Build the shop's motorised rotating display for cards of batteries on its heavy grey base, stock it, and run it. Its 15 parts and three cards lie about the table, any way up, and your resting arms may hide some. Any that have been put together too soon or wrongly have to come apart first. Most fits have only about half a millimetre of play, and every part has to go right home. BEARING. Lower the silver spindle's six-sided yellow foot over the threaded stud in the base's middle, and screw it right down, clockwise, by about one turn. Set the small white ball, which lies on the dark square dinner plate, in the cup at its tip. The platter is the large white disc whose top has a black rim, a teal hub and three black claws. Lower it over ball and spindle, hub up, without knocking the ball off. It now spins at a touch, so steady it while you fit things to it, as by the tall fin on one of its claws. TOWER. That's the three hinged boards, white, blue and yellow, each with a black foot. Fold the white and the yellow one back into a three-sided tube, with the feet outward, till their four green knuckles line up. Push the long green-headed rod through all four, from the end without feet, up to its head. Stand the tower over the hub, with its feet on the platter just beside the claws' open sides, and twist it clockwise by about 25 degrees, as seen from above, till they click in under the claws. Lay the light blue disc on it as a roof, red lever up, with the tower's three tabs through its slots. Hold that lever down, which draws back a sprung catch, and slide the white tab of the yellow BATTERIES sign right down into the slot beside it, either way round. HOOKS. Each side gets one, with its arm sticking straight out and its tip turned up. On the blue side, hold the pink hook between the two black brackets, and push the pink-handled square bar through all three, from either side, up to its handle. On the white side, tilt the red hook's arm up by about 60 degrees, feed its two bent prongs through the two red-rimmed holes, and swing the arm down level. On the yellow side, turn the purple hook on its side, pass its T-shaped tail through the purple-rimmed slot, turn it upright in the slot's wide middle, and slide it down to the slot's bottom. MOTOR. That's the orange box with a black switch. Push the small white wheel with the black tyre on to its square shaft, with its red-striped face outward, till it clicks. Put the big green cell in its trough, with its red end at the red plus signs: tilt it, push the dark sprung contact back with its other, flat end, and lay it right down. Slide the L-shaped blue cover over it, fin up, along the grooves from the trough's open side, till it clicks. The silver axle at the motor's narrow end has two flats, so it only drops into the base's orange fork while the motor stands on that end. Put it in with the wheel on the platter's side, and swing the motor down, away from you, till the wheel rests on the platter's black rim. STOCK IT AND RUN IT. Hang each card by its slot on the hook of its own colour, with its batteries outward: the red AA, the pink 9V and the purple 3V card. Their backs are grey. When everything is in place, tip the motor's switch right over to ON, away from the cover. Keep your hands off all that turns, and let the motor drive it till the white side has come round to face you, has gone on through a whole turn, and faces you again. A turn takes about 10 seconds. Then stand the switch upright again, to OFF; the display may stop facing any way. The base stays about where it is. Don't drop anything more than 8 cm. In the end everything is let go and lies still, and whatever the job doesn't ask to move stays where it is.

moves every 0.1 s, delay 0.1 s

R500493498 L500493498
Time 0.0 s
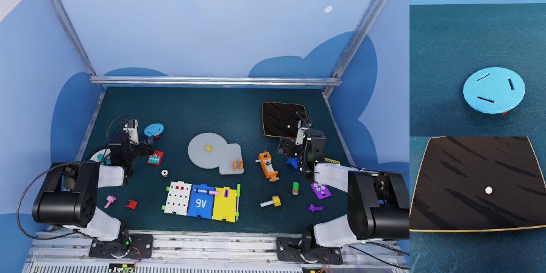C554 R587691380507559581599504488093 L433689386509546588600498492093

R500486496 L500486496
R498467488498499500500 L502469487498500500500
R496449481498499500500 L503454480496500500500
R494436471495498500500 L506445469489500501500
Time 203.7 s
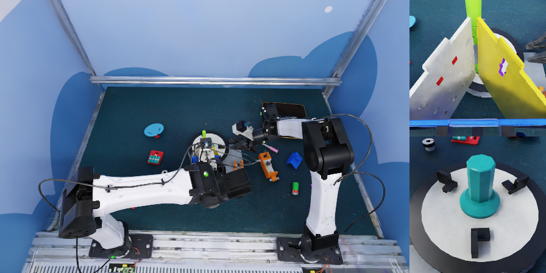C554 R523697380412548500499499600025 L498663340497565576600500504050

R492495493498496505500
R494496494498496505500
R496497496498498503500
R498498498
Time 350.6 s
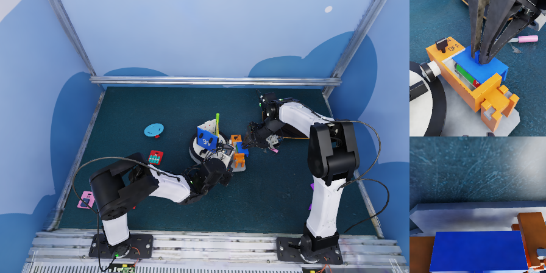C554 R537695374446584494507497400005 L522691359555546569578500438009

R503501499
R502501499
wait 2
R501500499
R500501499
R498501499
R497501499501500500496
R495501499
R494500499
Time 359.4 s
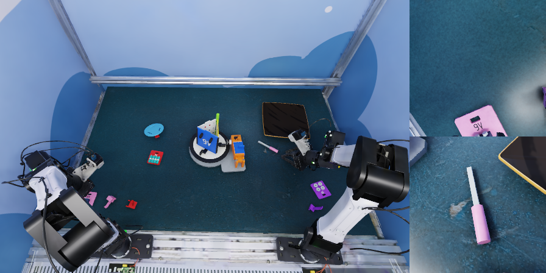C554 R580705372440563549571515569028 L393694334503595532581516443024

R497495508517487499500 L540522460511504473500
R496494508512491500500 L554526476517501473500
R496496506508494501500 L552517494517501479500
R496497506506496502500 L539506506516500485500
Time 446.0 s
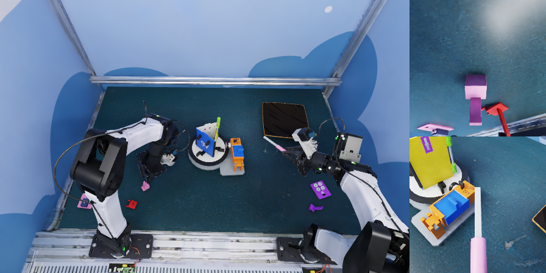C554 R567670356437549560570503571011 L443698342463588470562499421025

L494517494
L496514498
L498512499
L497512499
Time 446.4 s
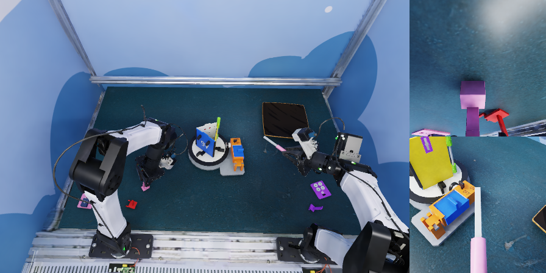C554 R567670356437549560570503571011 L441701340463588469562499422025

L496513498
L496512498
L497510498
L497509498
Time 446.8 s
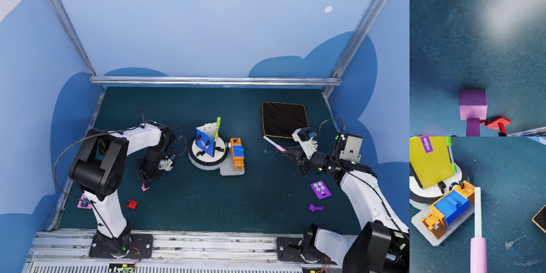C554 R567670356437549560570503571011 L440704340464588469562499422025

L498507499
L498506499
L498505499
L498504499
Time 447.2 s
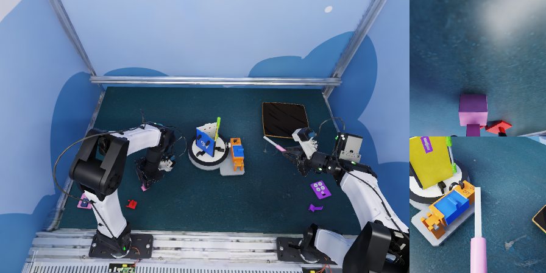C554 R567670356437549560570503571011 L440704340464588470562499422025

L498504498
L498504498
L498503499
L499502500
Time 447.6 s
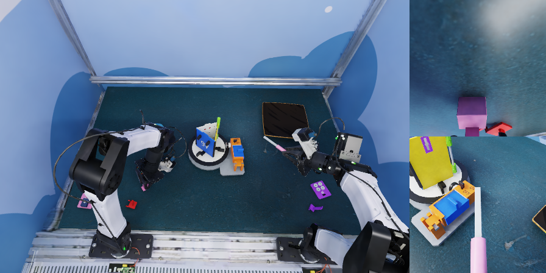C554 R567670356437549560570503571011 L440705339464588470562498421025

hold
hold
L499500500500501501495
L499500500500501501495
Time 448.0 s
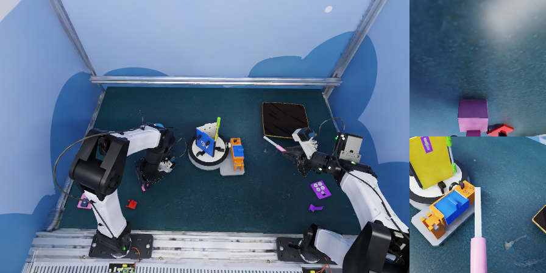C554 R567670356437549560570503571011 L440706339464588470561498421024

L499500499500501501485
L500500499500500500487
L500500499500500500493
hold
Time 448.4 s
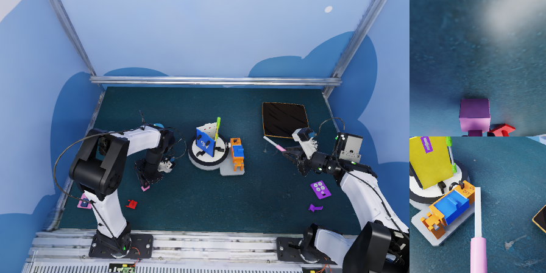C554 R567670356437549560570503571011 L439706339463588470561499421010

hold
hold
L500500500500500500490
L500500500500500500490
L500500500500500500491
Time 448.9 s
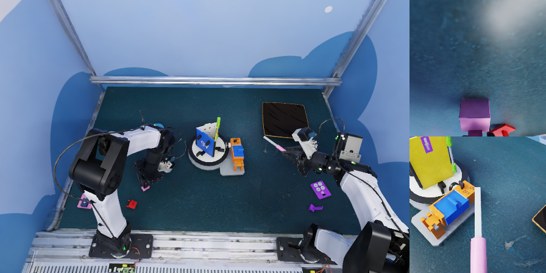C554 R567670356437549560570503571011 L439706339463588470561499421010

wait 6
L500496500
L500492500
L500485500
L500477500
L501474501
L501474502
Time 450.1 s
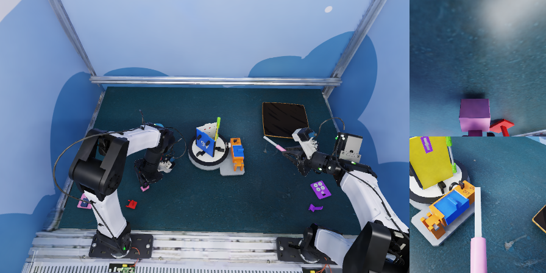C554 R567670356437549560570503571011 L439704339463588470561498421010

L500480500
L499485499
L500488499
L500489501
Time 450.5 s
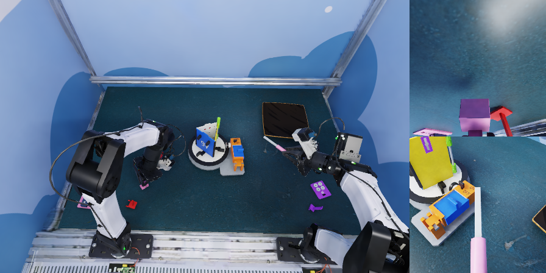C554 R567670356437549560570503571011 L439701339462588470561498421009

L501490502
L501490502
L501491502
L500494500
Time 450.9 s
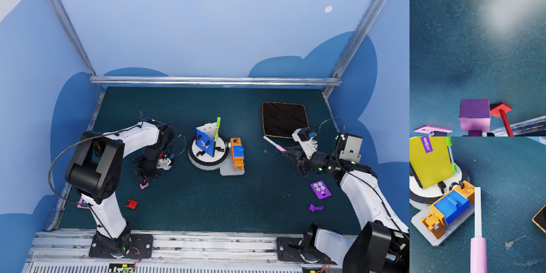C554 R567670356437549560570503571011 L439699339463588470561499421009

L500498499
hold
hold
hold
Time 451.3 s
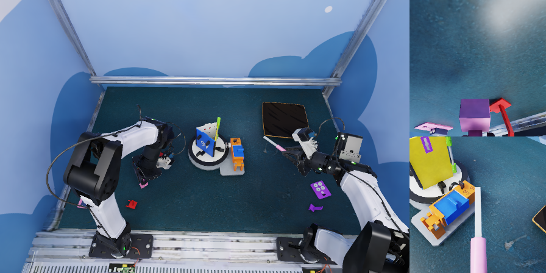C554 R567670356437549560570503571011 L439698339463588470561499421009

R496498494 L504500502503500497491
R492495488500499500490 L508500504505500495491
R480491474499498500490 L519497510513499487491
R470491462498498501490 L528497515519498481491
R454499461496498501490 L539496520526498473491
R446507467495499502490 L547496525530498469491
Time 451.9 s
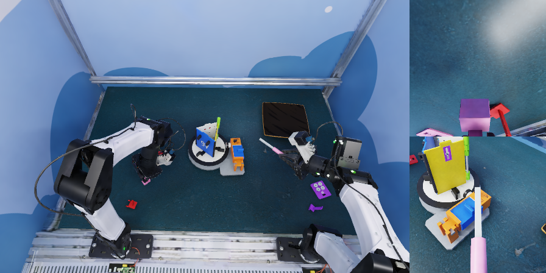C554 R559665349435547560567499574011 L443695341472594482562503421009

R441519485493502502490 L553496530532498465491
R443523504495506502490 L557495534534497463491
R449523524498510501490 L559492538535496462491
R454519537502512502490 L561488541537496461491
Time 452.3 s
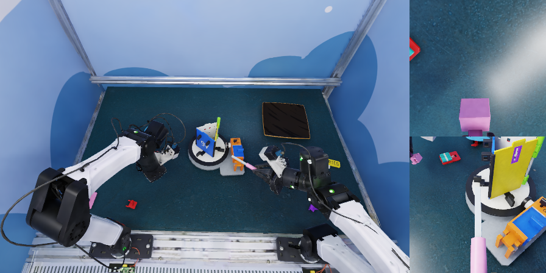C554 R536671339428551547557505582011 L454693345502600509564506423009

R462510541506512503490 L562483543538496460491
R467503539509511505490 L564477546540496458491
R476491531511509507490 L563471547541496458491
R482486526510507507490 L563464548542496457491
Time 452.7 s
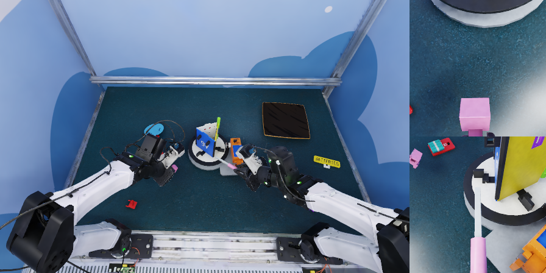C554 R524683346432556548561507579011 L467694350531587537569506428009

R490482520509505506490 L558458546541496459491
R493483514507504505490 L554453544540497460491
R495484511506503504490 L546455537536497464491
R496486509505502503490 L539454532533497468491
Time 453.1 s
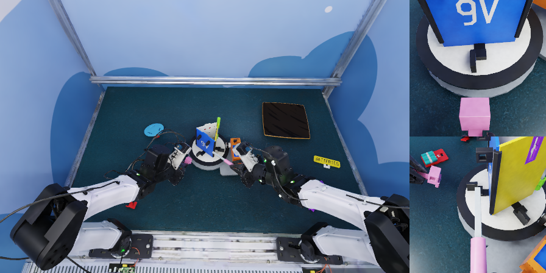C554 R522682350432552552564506577011 L481693357552564557572504431009

R496487508505502503490 L530454525528498473491
R496487508505502503490 L521454520524498477491
R496489507504502502490 L513457515519498482491
R497492505503501501490 L509467510514499487491
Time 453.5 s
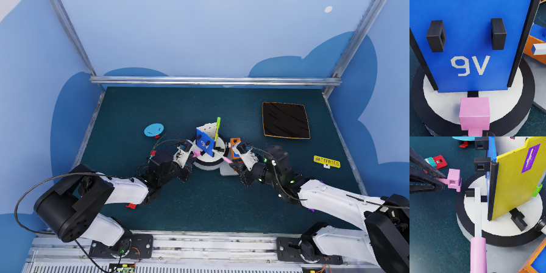C554 R521680351432549554564505577011 L488688363560543567574502433009

R499496503 L506476505510499490491
L505482503508500492491
R501502499 L504485502507500494491
R501502499 L504487502506500494491
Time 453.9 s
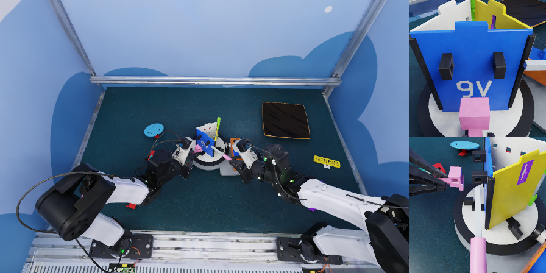C554 R521678352432547556565504576011 L489684364562536570575502433009

R501502499 L504487502506500495491
R501502499 L503487503506500495491
R501502499 L503486503506500496491
R501502499 L502488503505500497491
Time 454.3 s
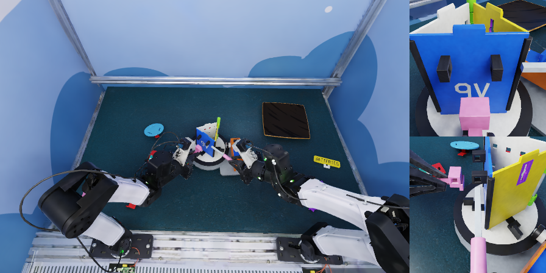C554 R521678352432547556565504576011 L490684364562533571575501433009

R501502499 L501492502503500498491
R501502499 L501496501
R501502499
R501502499
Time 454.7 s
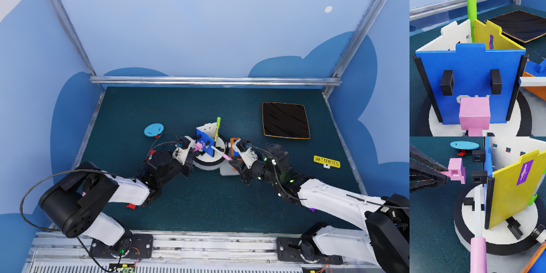C554 R521678352432547556565504576011 L490681365563529572575502433009

R501502499
R501502499
R501502501 L501501501
R502503502 L502501502
R500503503 L504501505
R498502504 L507500508500499501491
R497500504 L508498511
R496497505 L509496511
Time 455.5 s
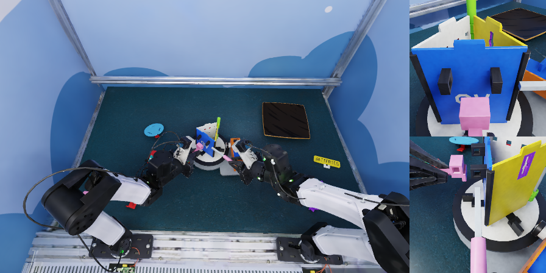C554 R521680352433549555565504576011 L491682365563530572575502434009

R496494506502499502490 L506498509
R494493505502498502490 L505499507
R493492504503498502490 L506499507
R492491504503498502490 L507499507
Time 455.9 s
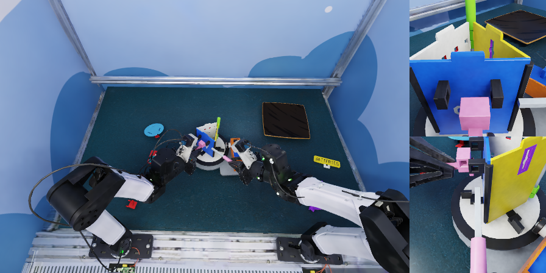C554 R521682352433551555565505576011 L493682367563530572575502434009

R492491504503498502490 L507498507
R494491504503498502490 L505499505
R495491503503498502490 L503499505
R495492503503498502490 L502499504
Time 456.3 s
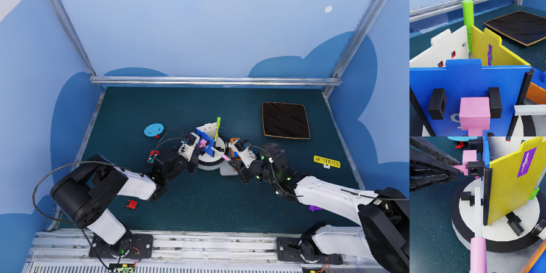C554 R520681353433551555565504576011 L494682368563530572575503434009

R495492503503499503490 L502499503
R495493502502499502490 L502498503
R496495501 L502498503
R497497500 L502499503
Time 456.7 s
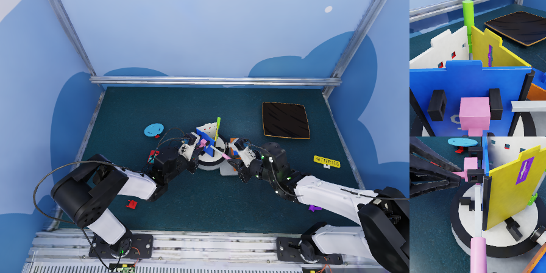C554 R520680354432549555565503576011 L495681369563529572575503434009

R498499499 L501501501
R499501498 L500503500
R500501498 L500503499
L500502500
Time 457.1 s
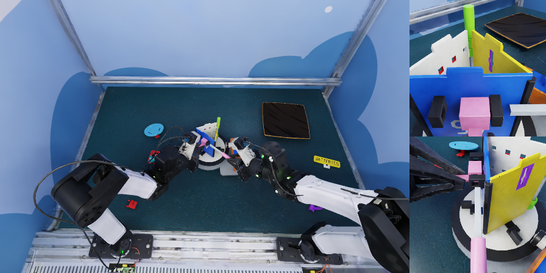C554 R519679354432548555564503576011 L495681369562529572575502434009

hold
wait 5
R500501499 L499499500500499499491
R500501499500499500490 L499498501
R499501500 L499498501
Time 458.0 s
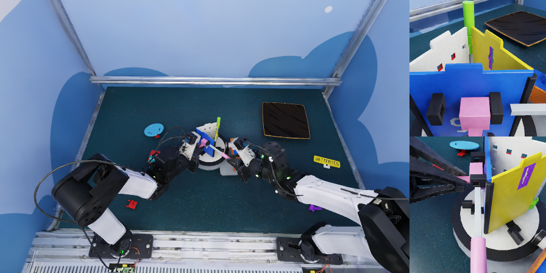C554 R519679354432548555564504577011 L495682369562530572575502434009

hold
R499500502
R498500502
R498500502
R498500502
R498500502
R498500503
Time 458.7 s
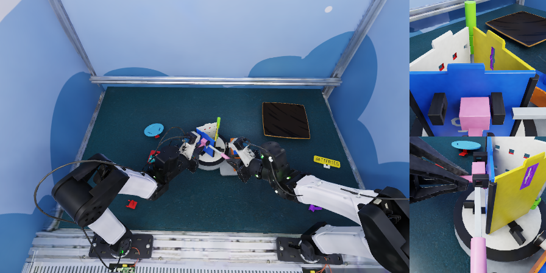C554 R519679354431548554564504577011 L495682369562530573576502435009

R498500502
R499499502
R500498501
R500498502
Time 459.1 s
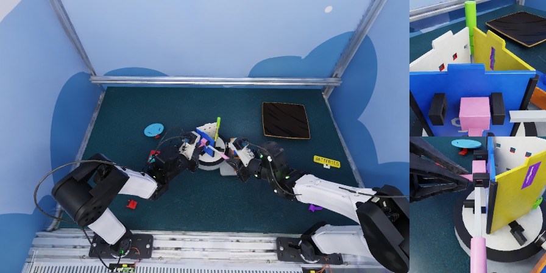C554 R518680354431548554563504577011 L495681369562530573576502435009

R500498502
R500498501
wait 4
R501500501500500501490 L500499499
R501499502 L501499499
R500500502
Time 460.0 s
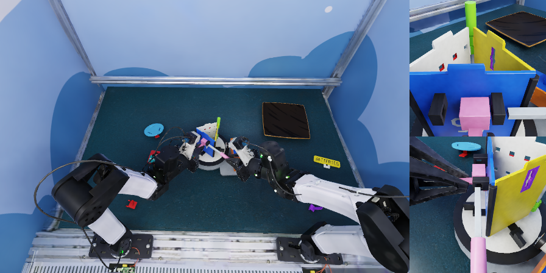C554 R518679354431547554563504577011 L495681369562530573576502435009

R498501500
L501499499
R499500500 L501499499
hold
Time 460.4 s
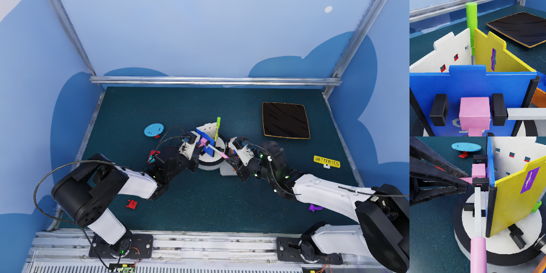C554 R518679354431547554563504577011 L495681370562530573576502435009

hold
hold
hold
hold
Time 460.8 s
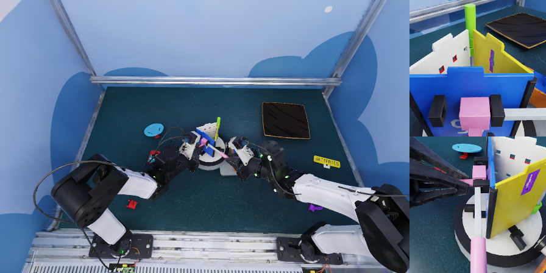C554 R518679355430547554563504578011 L495681369562529573576502435009

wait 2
L500501499
R500501501500501499490
L500502499
L499502500
R502502501 L499502500
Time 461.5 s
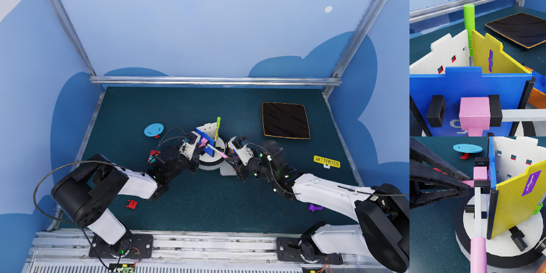C554 R517679355430547554563504578011 L495681369562529573576502435009

R502501501 L499502500
R502501501 L499502500
R502501501 L499502500
R501501500 L499502500
L499502500
L499502499
hold
L500502499
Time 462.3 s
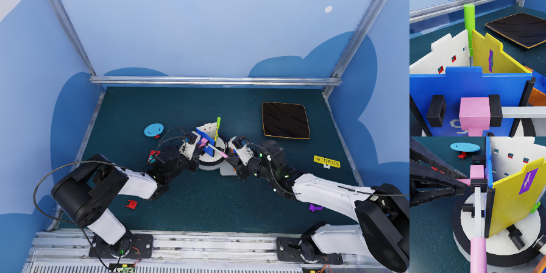C554 R518679355431548555564503577011 L495681369562529573576502435009

hold
hold
hold
L500502500
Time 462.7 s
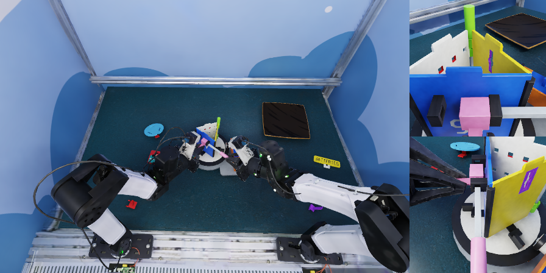C554 R518679355431548555564503577011 L495681369562529573576502435009

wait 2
R500500500
R499500500 L500501500
R499499501
R498499502 L500501500
R498499502 L500501500
R497500502
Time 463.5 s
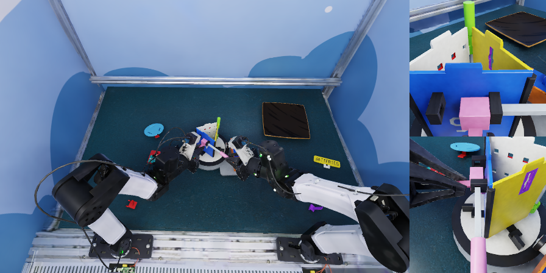C554 R518679355431547555564503577011 L495682369562530573576502435009

R497501502
R497501502
R497500503
R498500503
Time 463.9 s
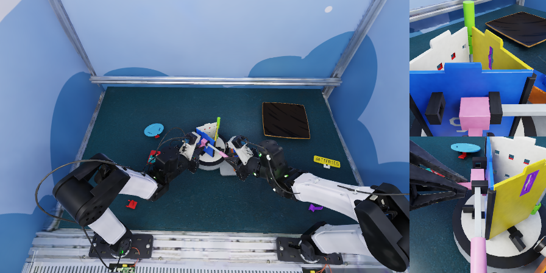C554 R517679355431548555564504577011 L495682369562529573576502435009

R498500503
R498500502
R498501502
R499500502
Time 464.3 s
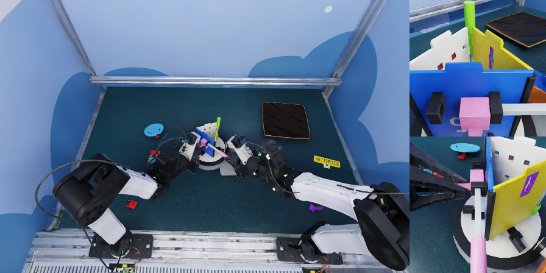C554 R517679356431548555564504577011 L495682369562529573576502435009

hold
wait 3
R500500501
R499500501 L500500500
L500499500
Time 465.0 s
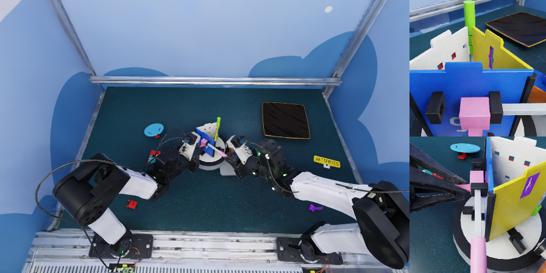C554 R517679356431548555564504577011 L495682369562529573576502435009

hold
R499500501
hold
R498500501
hold
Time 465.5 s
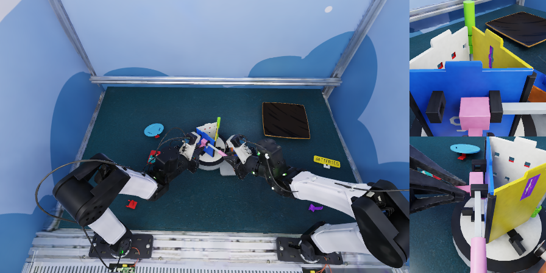C554 R516679356431548555564504577011 L495682369562530573576502435009

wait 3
L500499500
hold
L500498501
L501498501
L501498501
L501498500
L501498501
L500498501
L500498501
L501498501
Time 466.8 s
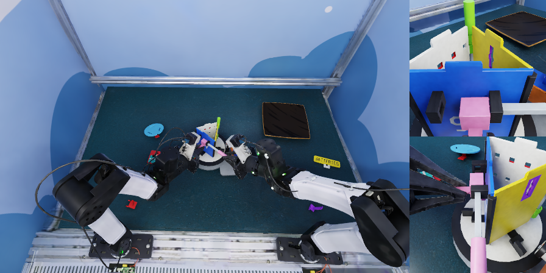C554 R516679356431548555564504577011 L495682369562530573576502435009

L501498501
L501498501
L501498501
L501498501
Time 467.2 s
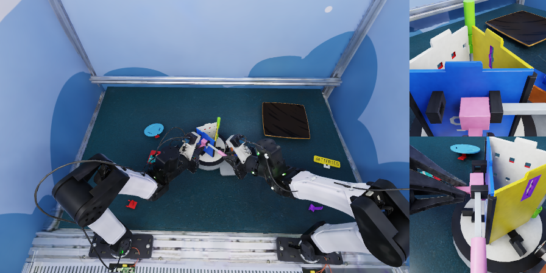C554 R516679356431548555564504577011 L495682369562530573576502435009

L500498501
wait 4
L499498501
L498498502
L498498502
L498498502
L498499501
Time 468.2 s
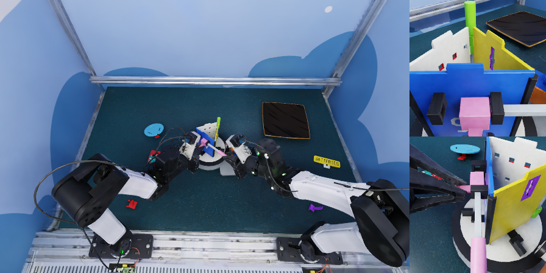C554 R516679356431548555564504577011 L495681369562530573576502435009

L499499501
hold
hold
hold
hold
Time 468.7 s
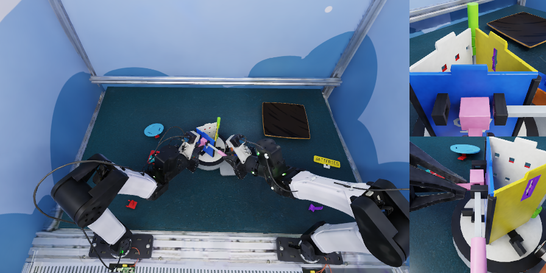C554 R516679356431548555564504577011 L495681370562530573576502435009

hold
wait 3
R499500501
R498500501
R498500502
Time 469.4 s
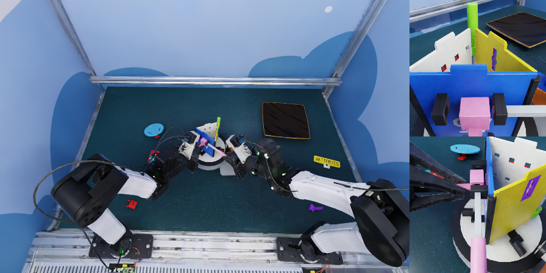C554 R516679357431548555564504577011 L495681370562530573576501435009

R498500501
R497500501
R497500501
R497500502
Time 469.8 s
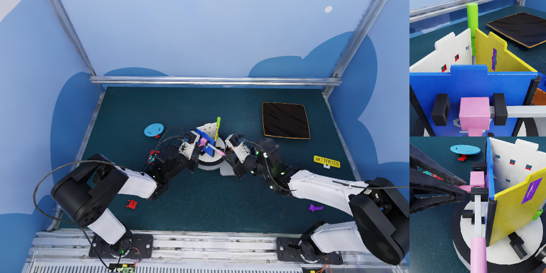C554 R515679357431548555564504577011 L495681370562530573576501435009

R498500502
R498500501
hold
R499500500
